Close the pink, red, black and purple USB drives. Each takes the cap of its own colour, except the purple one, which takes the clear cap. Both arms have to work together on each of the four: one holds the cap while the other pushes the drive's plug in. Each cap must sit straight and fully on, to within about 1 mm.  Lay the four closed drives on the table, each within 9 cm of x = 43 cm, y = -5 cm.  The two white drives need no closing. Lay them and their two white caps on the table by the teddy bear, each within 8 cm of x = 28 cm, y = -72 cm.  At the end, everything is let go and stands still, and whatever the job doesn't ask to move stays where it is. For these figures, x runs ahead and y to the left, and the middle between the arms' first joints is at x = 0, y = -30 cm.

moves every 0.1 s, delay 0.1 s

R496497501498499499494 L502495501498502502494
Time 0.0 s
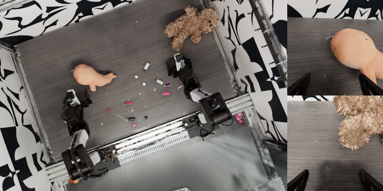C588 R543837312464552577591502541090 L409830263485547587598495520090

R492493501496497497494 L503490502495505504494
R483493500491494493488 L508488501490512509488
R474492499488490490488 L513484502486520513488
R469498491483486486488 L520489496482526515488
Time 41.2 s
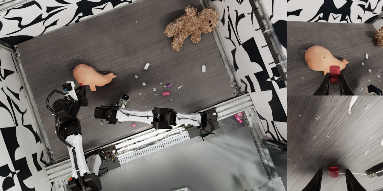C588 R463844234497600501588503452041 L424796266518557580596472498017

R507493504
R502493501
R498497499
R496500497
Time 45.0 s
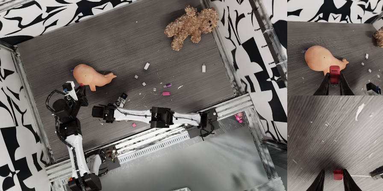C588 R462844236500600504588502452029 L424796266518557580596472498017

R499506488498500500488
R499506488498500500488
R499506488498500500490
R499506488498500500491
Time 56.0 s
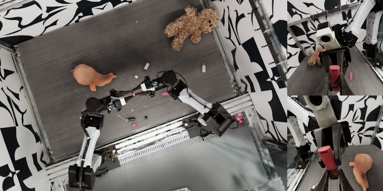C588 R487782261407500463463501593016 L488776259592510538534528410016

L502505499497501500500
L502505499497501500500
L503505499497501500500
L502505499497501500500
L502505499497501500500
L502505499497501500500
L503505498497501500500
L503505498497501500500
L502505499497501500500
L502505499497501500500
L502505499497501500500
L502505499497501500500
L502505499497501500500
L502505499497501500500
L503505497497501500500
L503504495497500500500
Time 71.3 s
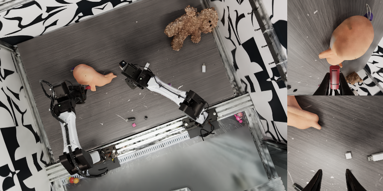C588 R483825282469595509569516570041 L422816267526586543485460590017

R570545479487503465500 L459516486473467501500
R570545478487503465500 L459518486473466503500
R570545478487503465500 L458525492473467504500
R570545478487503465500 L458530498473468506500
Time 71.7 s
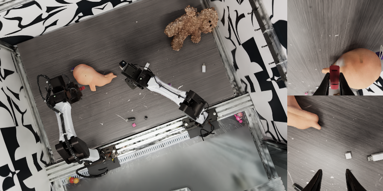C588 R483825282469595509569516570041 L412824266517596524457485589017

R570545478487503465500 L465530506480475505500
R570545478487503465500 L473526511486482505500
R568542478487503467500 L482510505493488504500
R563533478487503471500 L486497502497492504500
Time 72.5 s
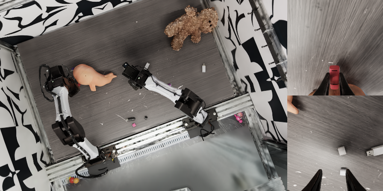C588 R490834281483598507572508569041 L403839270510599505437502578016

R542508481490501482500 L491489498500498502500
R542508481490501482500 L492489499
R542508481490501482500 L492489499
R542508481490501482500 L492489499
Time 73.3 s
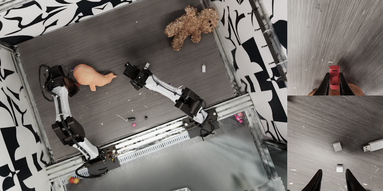C588 R493835281488599505573506568041 L403838270509599505437502577016

R526505484493500488500 L494491499
R526505484493500488500 L494492499
R526505484493500489500 L494492499
R525505484493500489500 L494492499
R525504484493500489500 L494492499
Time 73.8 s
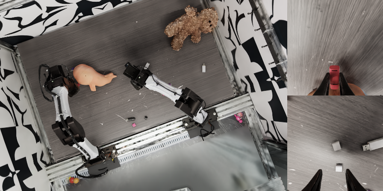C588 R494835281489599505573505568041 L403838270509599505437502577016

R524503484493500489500 L494492499
R524503485493500489500 L494492499
R523503485493500489500 L494493499
R524503485493500489500 L496495499
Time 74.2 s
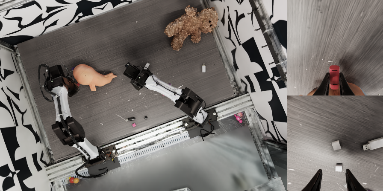C588 R494835280489599505573505568041 L402837270509600505436502577016

R523503485493500489500 L498496499
R523503485493500489500 L499496500
R523503485493500490500 L500496500
R528506483492500487500 L500501500
R532509481490500485500 L500506500
R536512479489500483500 L499511500
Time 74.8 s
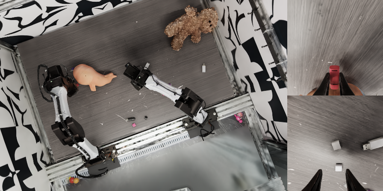C588 R495835280489599504573505568041 L401837270508600504436502577016

R539514478488500482500 L500515500
R536511479489500484500 L500513499
R533511480491500486500 L500513499
R529511482492499488500 L500513499
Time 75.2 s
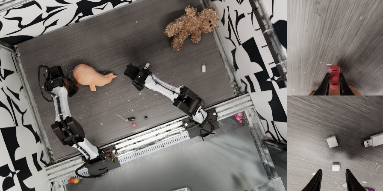C588 R498838279495600501574503567041 L401839270508600505436501577016

R526512483492499488500 L500514498
R523511485493499490500 L501513498
R522511486493499490500 L501513498
R522510486493499490500 L501512498
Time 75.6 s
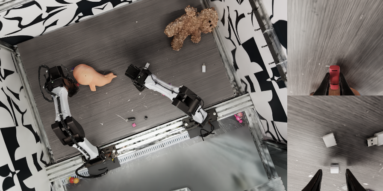C588 R499841278497600500574502567041 L401840270507600506436500577016

R521509486493499490500 L501512497
R522509485493499490500 L501512497
R522506485493499490500 L501512496
R523505485493499490500 L501511496
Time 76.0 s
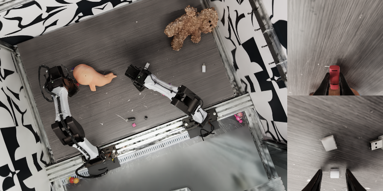C588 R499843279497600500574502567041 L401840271507599507436499577016

R522503485493499490500 L501511496
R523503485493499490500 L501511496
R523503485493499490500 L501511496
R523503485493499490500 L502511496
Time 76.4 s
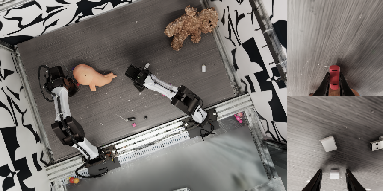C588 R499844279497600500574502567041 L401840271507600507436500577016

R523503485493499490500 L501509497
R523503485493499490500 L500505498
R523503484493499490500 L500502500
R523502484493499490500
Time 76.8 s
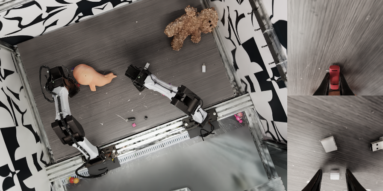C588 R499844279496600500574502567041 L401843270508600505436501577016

R523502484493499490500
R523502485493499490500
R523502485493499490500
R523502485493499490500
R523502485493499490500
R523502485493499490500
R523501485493499490500
R521501486494500491500
R517500488495500492500
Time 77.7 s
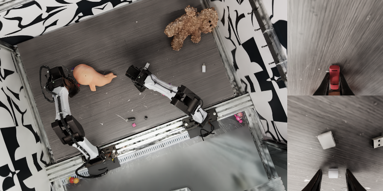C588 R501844278499600499574502568041 L401843270508600505436501576016

R516500489495500493500
R516500489495500493494 L500500500500500500514
R516500489495500493494 L500500500500500500512
R516500489495500493488 L500500500500500500508
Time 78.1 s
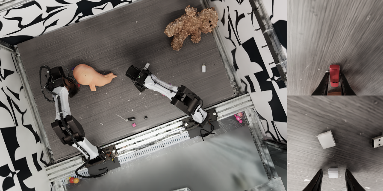C588 R501844278499600499574502568037 L401843270508600505436501576024

R516500489495500493488
R514500490496500493488
R512500492497500494488
R509500494497500496488
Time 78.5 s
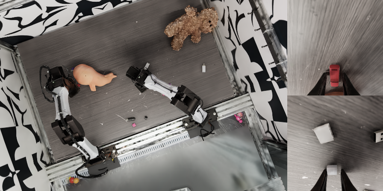C588 R503844276502600496574501568020 L401843270508600505436501576028

R507501496498500497490
R506501496498500497492
R506501496498500497495
R506501496498500497495
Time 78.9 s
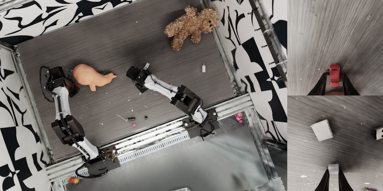C588 R503844276503600496574501568014 L401843270508600505436501576028

R506490496498500497504 L500489500
R506479496498500497500 L500478500
R515470495499502498500 L500465505501500501513
R519463496500505500500 L498454511503501501513
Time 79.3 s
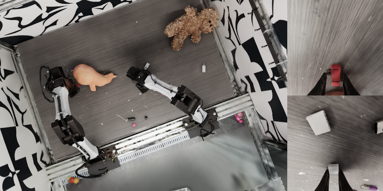C588 R505843275506600494574500568014 L402842269508600504435502576031

R535458503502515502500 L504440518506503502508
R550456508503524502500 L512432521506505503500
R558464514503533502500 L527431522506508503500
R557473517503537501500 L540434523505510502500
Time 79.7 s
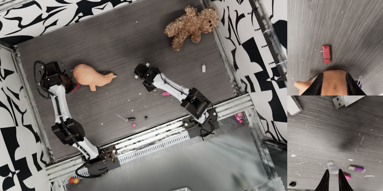C588 R517833277505600494583499556014 L400826277505599511437495577041

R552483517503539501500 L552445519504512501500
R549488516503539501500 L557454516503513501500
R546491516504540502500 L561468512501513501500
R543492517505540502500 L563475512500514501500
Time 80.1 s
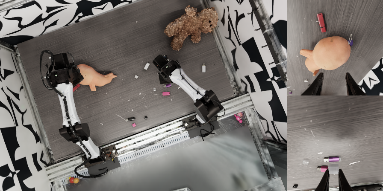C588 R536830284504600493598497518014 L416807286504598520448485584041

R540495518506540503500 L566480510501514501500
R538498520507540503500 L566482508502514501500
R538501521507540503500 L568486504502514501500
R537503523507540502500 L568488504502514501500
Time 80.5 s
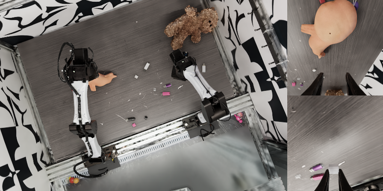C588 R552831288502600494597496477014 L438801291507598521463483591041

R536510528508540502500 L569493501502514501500
R534516533508539502500 L569496498501514500500
R523523535507530502500 L568500493501513500500
R512528536506521501500 L568501493501513500500
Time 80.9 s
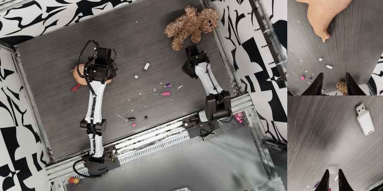C588 R566835295501600497580498440014 L461800292510597521479481596041

R501522527505511501500 L567505489501513501500
R496513520506506501500 L568508489501513501500
R496503515506504502500 L565514484500513501500
R497500511505502501500 L564516484500513501500
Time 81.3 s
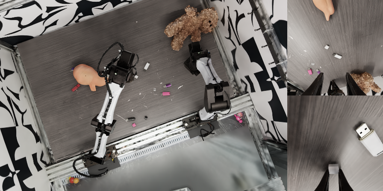C588 R568844301501600498572498430014 L484803289513597519494482598041

R497500507503502501500 L561521481499512501500
R497500504 L559526480498512502500
R497500503 L555533478497511503500
R497499503 L550539476496510504500
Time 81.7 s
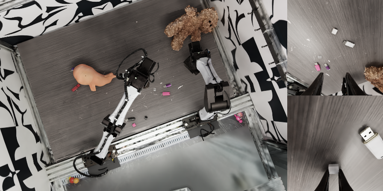C588 R568844302500600500571500430014 L504811281513598513509485599041

R497499503 L539547475494509505500
R497499503 L530554475492507506500
R497499503 L516552480492504507500
R497499503 L507547486493502506500
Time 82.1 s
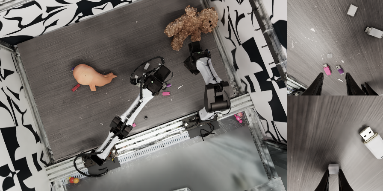C588 R568844302500600500571500429014 L516826272507600503520496598041

R497499503 L502528493497501503500
R498499503 L502511498
R499499502 L504500501
R499499502 L505494502
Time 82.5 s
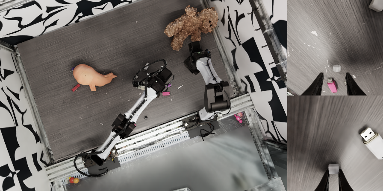C588 R568844303500600501570500429014 L515838269502600496520503598041

R499499501 L504493501
L504492500
L503492500
L503492499
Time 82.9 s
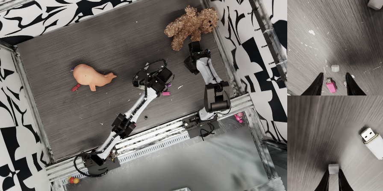C588 R567844303500600501570501429014 L516838269503600497520502598041

L503492499
L503492499
L503492499
L503492499
L503492499
L503493499
L502493500
L501493501
L501493501
L501493501
L501493501
L501493501
L501493501
L501493501
L501493501
L501493501
L501493501
R500499501501500500514 L501493501
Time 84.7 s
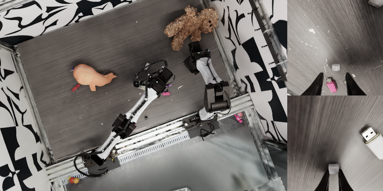C588 R567844303500600501570501429014 L516838269502600497521502598041

R500499501501500500514 L500494501
R500499500501500500510 L500495501
L500497501
hold
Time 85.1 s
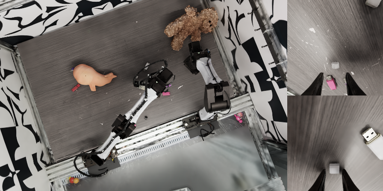C588 R567844303499600501570501429027 L517836269503600498521501598041

hold
R500488500 L502507500502504498500
R500477500 L504514500505508496500
R498470495500494500514 L504518500505507497500
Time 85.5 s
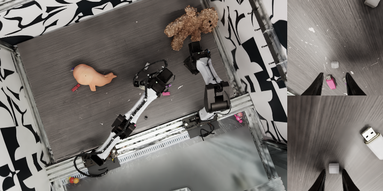C588 R567843303499600501570501428027 L516837269503600499521501598041

R495466491500488500514 L507518504505506496500
R490471485499477500508 L509516508504504496500
R485476481498467499500 L505517506503503498500
R482482481498461499500 L503514504501502499500
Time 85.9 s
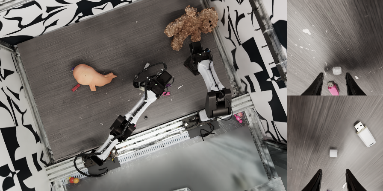C588 R566835300499600503577503437041 L517841268506600502525497597041

R482485482498458499500 L501513502
R484488484499457499500 L500511501
R484490484499456499500 L500511500
R490494488498468499500 L499512500
